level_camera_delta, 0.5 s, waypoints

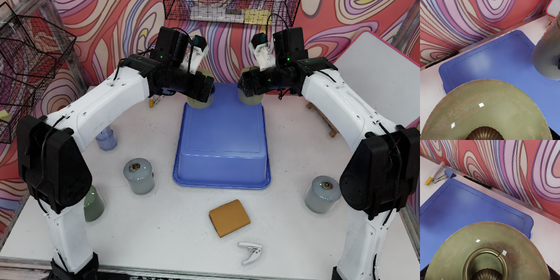R 129 491 633, -35 63 69, 89 0 45, 80. L -30 485 607, 42 65 64, 84 0 -55, 80. Camera 736, 0 77 64, 100 0 0

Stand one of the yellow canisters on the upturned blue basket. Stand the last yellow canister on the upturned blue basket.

R490512557498497499486 L521495584505491497486
